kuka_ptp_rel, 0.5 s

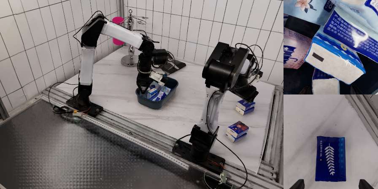R joints -8 90 57 -26 12 19, 372 -388 96, 47 -27 -84, -49 -87 0, 67. L joints -49 103 75 -65 -1 19, 208 71 76, -2 3 -100, -93 -38 1, 51. Camera -589 -391 718, 69 41 -59, 52 -86 1

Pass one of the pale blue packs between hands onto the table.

R: PTP_REL {A1 0.02, A2 -0.05, A3 0.01, A4 -0.01, A5 0.03, A6 0.01}
R: GRIP(68.1)
L: PTP_REL {A1 0.05, A2 0.33, A3 -1.27, A4 1.62, A5 -0.01, A6 0.04}
L: GRIP(50.0)
